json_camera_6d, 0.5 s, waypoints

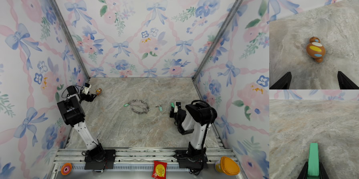R 341 163 983, 1 -48 88, 100 0 -1, 16. L -390 42 1015, 36 -18 92, 90 34 -28, 79. Camera 886, 0 -63 -78
{"right": {"position": [0.341, 0.163, 0.983], "rotation": [-0.005, -0.877, -0.481, 1.000, 0.000, -0.010], "gripper": 0.016}, "left": {"position": [-0.390, 0.042, 1.015], "rotation": [0.262, -0.921, -0.288, 0.896, 0.343, -0.282], "gripper": 0.079}}

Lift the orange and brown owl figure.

{"right": {"position": [0.341, 0.158, 0.961], "rotation": [-0.012, -0.884, -0.468, 1.000, -0.007, -0.012], "gripper": 0.045}, "left": {"position": [-0.360, 0.027, 1.076], "rotation": [0.262, -0.922, -0.284, 0.897, 0.342, -0.281], "gripper": 0.080}}
